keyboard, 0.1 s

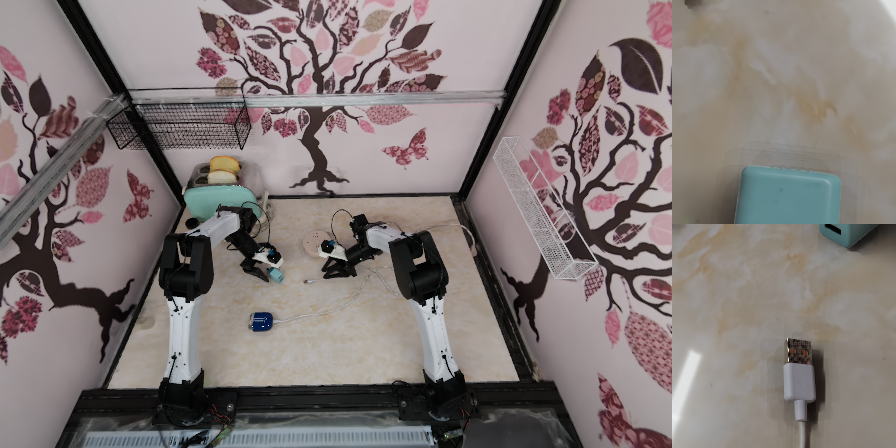R -41 830 490, -81 52 -25, -20 14 97, 23. L -226 846 503, 50 82 -27, -48 0 -88, 56. Camera 869, -1 77 64, 100 1 0

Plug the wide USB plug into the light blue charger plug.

L> x4
